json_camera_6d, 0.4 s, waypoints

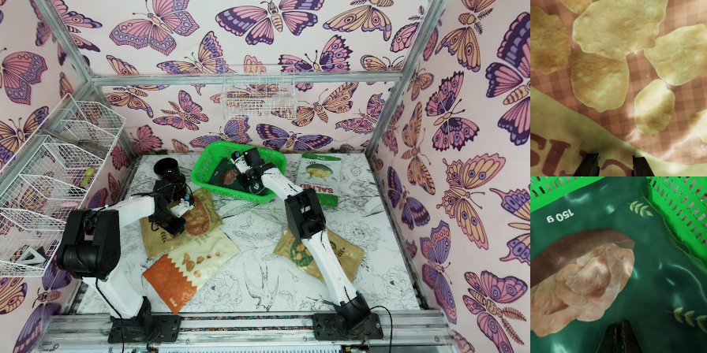R -103 8 1103, -46 11 88, 72 -54 44, 7. L -330 203 958, 11 52 85, 84 40 -36, 22. Camera 888, -1 -63 -77
{"right": {"position": [-0.103, 0.008, 1.103], "rotation": [-0.523, -0.836, -0.167, 0.719, -0.538, 0.441], "gripper": 0.007}, "left": {"position": [-0.330, 0.203, 0.958], "rotation": [0.525, -0.754, 0.395, 0.844, 0.401, -0.357], "gripper": 0.022}}

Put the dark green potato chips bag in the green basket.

{"right": {"position": [-0.103, 0.002, 1.097], "rotation": [-0.522, -0.837, -0.164, 0.726, -0.536, 0.431], "gripper": 0.022}, "left": {"position": [-0.331, 0.204, 0.958], "rotation": [0.529, -0.747, 0.403, 0.843, 0.406, -0.354], "gripper": 0.005}}
